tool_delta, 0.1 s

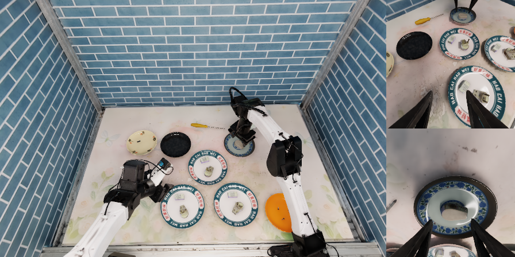R 212 855 592, -2 100 2, 67 3 -75, 65. L -117 780 347, 50 70 51, 73 -2 -69, 58. Camera 899, -1 79 62, 100 1 0

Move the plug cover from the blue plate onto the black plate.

R501500489502500504501 L500500500500500500499
